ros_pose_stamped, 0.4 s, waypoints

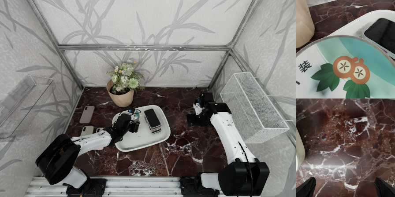R 291 -304 177, 25 -1 -97, 0 -100 1, 87. L 360 74 85, 73 -30 -61, -39 -92 -2, 76. Camera -60 -28 847, 62 0 -78, 0 -100 0
right_pose: {position: {x: 0.2911, y: -0.3040, z: 0.1772}, orientation: {x: 0.992, y: 0.001, z: 0.125, w: 0.004}}
right_gripper: {position: 0.0873}
left_pose: {position: {x: 0.3604, y: 0.0737, z: 0.0855}, orientation: {x: 0.879, y: -0.184, z: 0.434, w: 0.080}}
left_gripper: {position: 0.0762}

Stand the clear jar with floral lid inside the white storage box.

right_pose: {position: {x: 0.2907, y: -0.3041, z: 0.1770}, orientation: {x: 0.992, y: 0.001, z: 0.124, w: 0.004}}
right_gripper: {position: 0.0880}
left_pose: {position: {x: 0.3695, y: 0.0664, z: 0.0477}, orientation: {x: 0.866, y: -0.161, z: 0.466, w: 0.081}}
left_gripper: {position: 0.0568}
